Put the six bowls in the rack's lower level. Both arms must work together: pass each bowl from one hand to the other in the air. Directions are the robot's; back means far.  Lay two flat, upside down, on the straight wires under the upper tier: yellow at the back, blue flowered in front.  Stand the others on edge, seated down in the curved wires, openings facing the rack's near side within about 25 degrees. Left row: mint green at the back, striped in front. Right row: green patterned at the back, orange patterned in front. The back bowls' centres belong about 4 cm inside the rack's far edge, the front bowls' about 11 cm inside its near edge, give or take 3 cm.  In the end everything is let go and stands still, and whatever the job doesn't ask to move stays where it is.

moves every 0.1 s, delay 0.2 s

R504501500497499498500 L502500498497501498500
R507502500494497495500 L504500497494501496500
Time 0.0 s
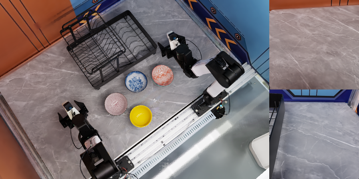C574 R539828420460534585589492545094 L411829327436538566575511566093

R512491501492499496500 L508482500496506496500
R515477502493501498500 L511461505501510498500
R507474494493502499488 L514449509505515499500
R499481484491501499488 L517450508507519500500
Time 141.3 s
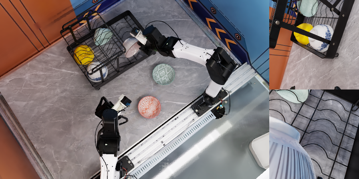C574 R502818411448573545555487583010 L461793328481550584564571471041

R497501501 L492484506515503474500
R498500501 L492484506515504475500
L491483506515504475500
L491482506515504476500
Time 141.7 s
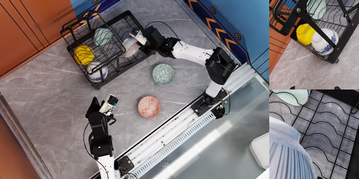C574 R502818411448571546555487583010 L454792328486546587579558482041

L491483505515504476500
L490484505515504476500
L489484504515504476500
L488484503514504476500
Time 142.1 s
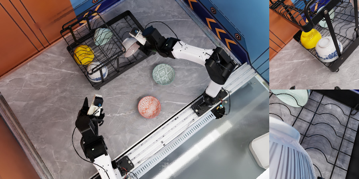C574 R501818411447571547555486583010 L446788327490539592592539493041

L489484502514504478500
L496485503512506484500
L498487502510506488500
L499490501509506491500
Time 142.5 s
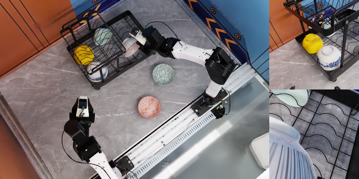C574 R501818411447571547555486583010 L438786327493530595599515503041

L496492500507505492500
L497493500506504494500
L500494500506505495500
L500494500505504497500
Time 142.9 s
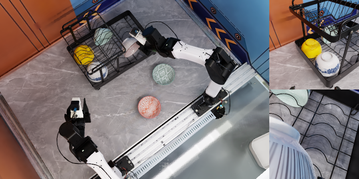C574 R501818411447571547555486583010 L435785326494527596600506504041

L499495500505504498500
L497498500504503498500
L499498500504504499500
L502498500503504500500
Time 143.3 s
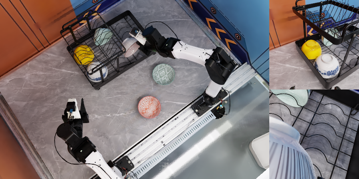C574 R501818411447571547555486583010 L433784326494525597600500506041

L504498501503505501500
L505498501503505501500
L505498501503505501500
L505498501503505501500
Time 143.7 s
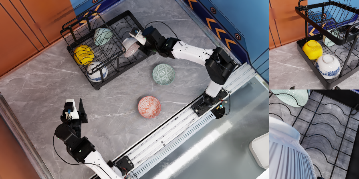C574 R501818411447571547555486583010 L432784326494524597600499507041

L504498501502504501500
L503499501501503501500
L502499500
hold
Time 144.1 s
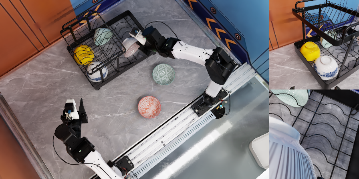C574 R501818411447571547555486583010 L433784326497523597600499504041

hold
hold
R491499502499499503492
R482499504498498507492
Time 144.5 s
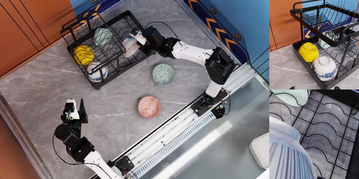C574 R501818411447571547555486583010 L433783326498522598600499502041

R469503510497497511492
R457505515497497515492
R458497515498497515492
R455495515500498515492
R453494515501498514492
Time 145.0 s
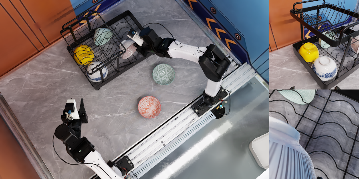C574 R497826412445573541553492584010 L433783326498522598600499502041

R458492514502499513492
R459499505502498510492
R459501496502497508492
R462499496503497508492
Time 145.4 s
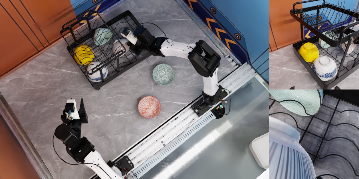C574 R488831415441570540553496585010 L433783326498522598600500502041

R469497499503498508492
R482497504503500507492
R488501506502501505492
R491504506501501504492
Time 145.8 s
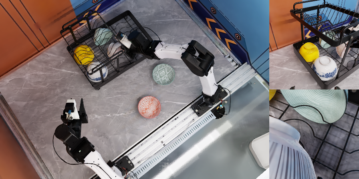C574 R480834412437568538550497587010 L433783326498522597600499502041

R493506505501501504492
R495506503500501503492
R497507502
R500510500499502501492
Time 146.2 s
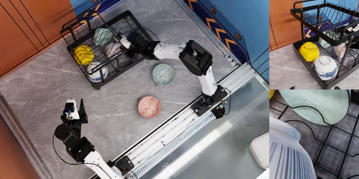C574 R479836413437567539550497587010 L433784326498523597600499503041

R502512498498503500492
R505513495497504498492
R508513495496504496492
R509513495496504496492
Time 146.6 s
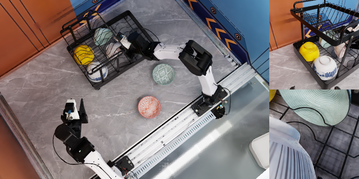C574 R478836413436566539550498586010 L433784326498523597600499503041

R510510495496504495492
R510507493496505494492
R510505495497505495492
R509502497497504496492
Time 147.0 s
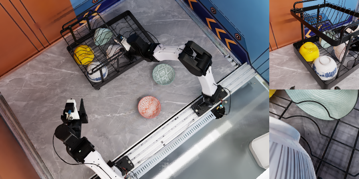C574 R479838410437568538551500586010 L433784326498522597600499503041

R508499498498504496492
R507498499499503497492
R506497500499503497492
R506496501499502497492
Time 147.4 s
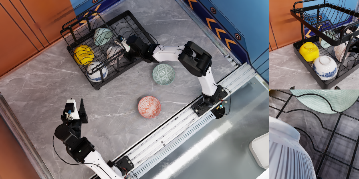C574 R480839409439570537553501585010 L433784326498522597600499503041

R506496501500502497492
R506496500500502497492
R506496500500502497492
R506497500
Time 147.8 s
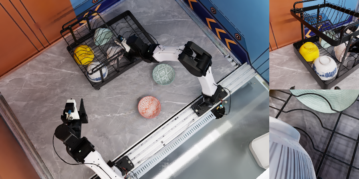C574 R480839409440570537553501585010 L433784326498522597600499503041

R504497500
R502498500
hold
hold
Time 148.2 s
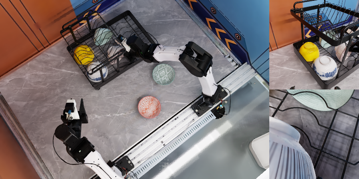C574 R481839409442572539555500583010 L433784326498522597600499503041

hold
R500499499500499500514 L501507504496497497500
R500499499500499501510 L502514507492493495500
R499499500500499501508 L513520514488493493500
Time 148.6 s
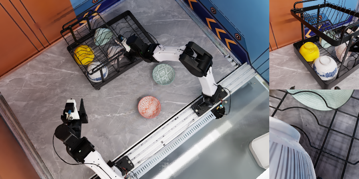C574 R481839409443572538555500583011 L433784326497523597600499503041

R497499502 L524523519485493491500
R497501502 L523519517485494492500
R499499500 L522516516485493493500
R501498498500500501500 L523516516485493493500
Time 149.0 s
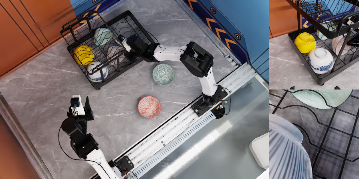C574 R482838409443573538555499583020 L440790330497534594600494505041

R504497497 L528518518484494493500
R508492494 L531518518484495492500
R512488491500500500500 L530517517484494493500
R514486490 L530516517485493493500
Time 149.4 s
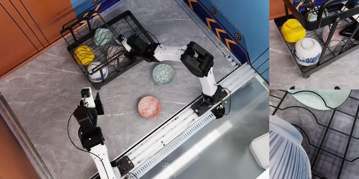C574 R482837409443572539555499583020 L450794336499548588599489507041

R511492491 L519511512489494495500
R513494491499499498500 L519512511489494495500
R516494491499498497500 L523512513489494495500
R520491490500498498500 L532513517487495494500
